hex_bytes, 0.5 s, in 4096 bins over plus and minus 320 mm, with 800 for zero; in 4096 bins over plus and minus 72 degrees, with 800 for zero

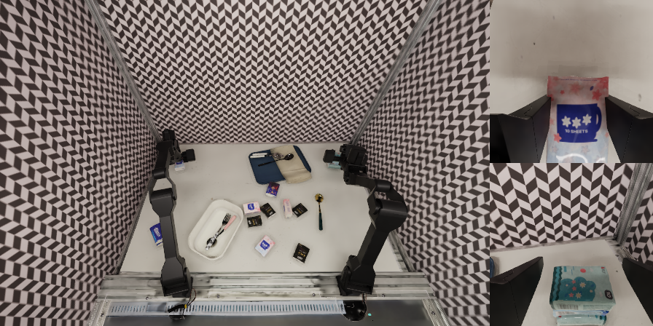R 474 754 675, 17 35 92, 98 1 -18, 79. L -365 839 694, -9 90 43, 98 0 21, 42. Camera 878, -1 78 63, 100 1 0

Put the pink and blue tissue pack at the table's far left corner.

8008008008008008001357D87FA8567F57D680E89B
